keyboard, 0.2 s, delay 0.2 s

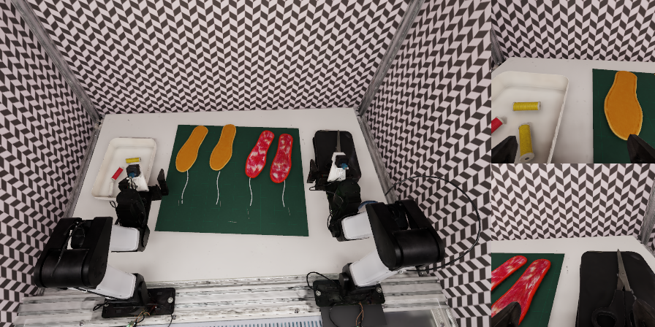R 274 752 486, -5 12 99, 100 2 4, 93. L -320 770 450, -9 20 98, 100 -2 10, 93. Camera 877, 1 84 54, 100 -1 0

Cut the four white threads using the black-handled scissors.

R> d21 f10 s10 k6 e3 x51
